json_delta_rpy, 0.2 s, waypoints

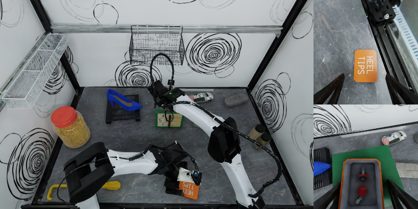R 483 -14 154, 63 -16 -76, -21 -98 3, 88. L 116 -64 61, -17 -55 -82, -95 30 0, 90. Camera -117 58 861, 64 -1 -76, 0 -100 1

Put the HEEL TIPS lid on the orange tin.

{"right": {"position": {"x": -34.4, "y": -8.1, "z": 53.0}, "rotation": {"roll": 1.5, "pitch": 2.4, "yaw": -1.1}}, "left": {"position": {"x": 0.1, "y": 0.0, "z": 0.1}, "rotation": {"roll": 0.0, "pitch": 0.0, "yaw": 0.1}, "grip": 0.97}}
